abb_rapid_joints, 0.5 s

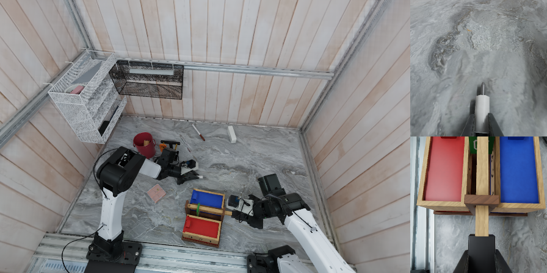R joints 19 55 41 -58 -32 -60, 144 -158 136, 6 59 -81, 100 -10 0, 23. L joints -21 123 56 19 52 43, 354 28 12, 10 -88 -47, -99 -11 -2, 14. Camera -106 -41 880, 64 4 -77, 9 -100 2
T_ROB_R: MoveAbsJ [19.2,55.3,40.9,-58.0,-31.6,-60.0], vmax, fine, tool0;
T_ROB_R: g_MoveTo 23.5;
T_ROB_L: MoveAbsJ [-20.6,122.9,55.5,19.0,51.8,42.7], vmax, fine, tool0;
T_ROB_L: g_MoveTo 13.6;

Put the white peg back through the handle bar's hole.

T_ROB_R: MoveAbsJ [19.6,55.8,40.9,-57.7,-31.8,-59.4], vmax, fine, tool0;
T_ROB_R: g_MoveTo 12.4;
T_ROB_L: MoveAbsJ [-20.6,119.0,56.3,13.5,51.6,43.0], vmax, fine, tool0;
T_ROB_L: g_MoveTo 0.0;
